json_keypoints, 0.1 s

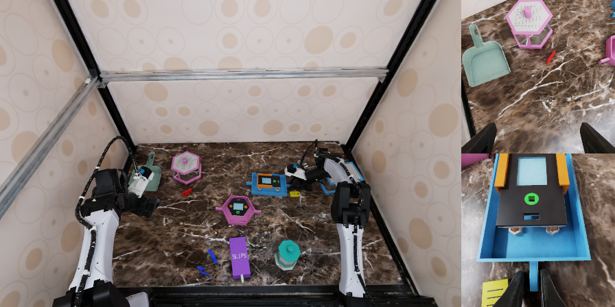R 505 -219 15, 3 70 -71, 100 -7 -2, 19. L 320 344 198, 61 -21 -77, -40 -91 -7, 86. Camera -109 38 907, 67 2 -74, 2 -100 -1
{"right": {"points": [501.8, -303.0, 100.2, 486.0, -217.3, 15.5, 524.6, -219.8, 14.5]}, "left": {"points": [247.4, 368.4, 290.2, 299.2, 295.4, 194.4, 341.3, 392.2, 201.8]}}

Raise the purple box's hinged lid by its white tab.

{"right": {"points": [502.0, -303.0, 100.2, 486.5, -217.3, 15.4, 525.0, -219.9, 14.6]}, "left": {"points": [247.6, 368.5, 290.1, 299.3, 295.5, 194.2, 341.4, 392.2, 201.6]}}
